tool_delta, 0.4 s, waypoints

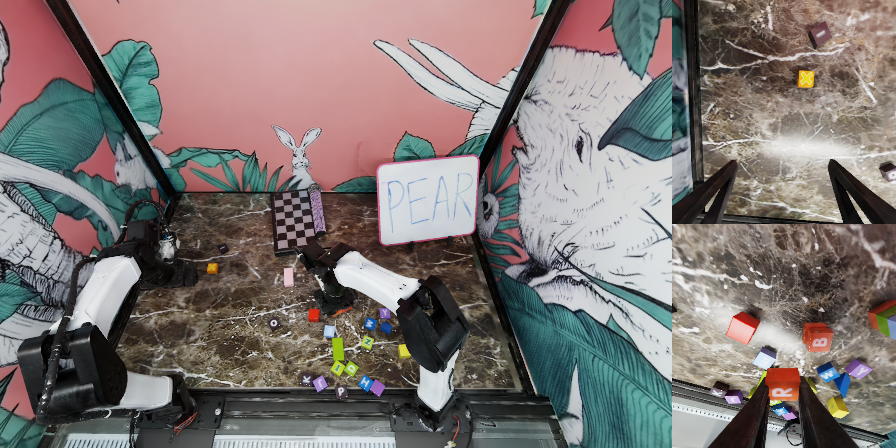R -1 812 349, 0 100 -1, 89 1 45, 29. L -436 767 411, -3 96 28, 99 0 10, 93. Camera 895, 0 78 62, 100 0 0

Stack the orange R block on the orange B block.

R528546506499502500490 L500500500500500500500
